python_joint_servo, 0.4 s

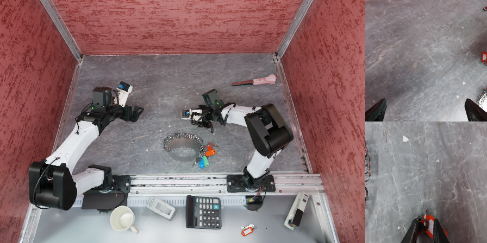R joints 29 98 47 -8 -21 -58, 299 -76 34, 25 53 -81, 96 -3 28, 18. L joints -10 64 40 -20 18 6, 306 197 155, 62 -43 -66, -47 -87 13, 92. Camera -189 -20 968, 46 0 -89, -1 -100 -1
right.servo_j([0.502, 1.710, 0.816, -0.148, -0.364, -1.020])
right.gripper.move(0.018)
left.servo_j([-0.173, 1.116, 0.698, -0.348, 0.321, 0.111])
left.gripper.move(0.092)

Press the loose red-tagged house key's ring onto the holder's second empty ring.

right.servo_j([0.506, 1.724, 0.802, -0.109, -0.335, -0.997])
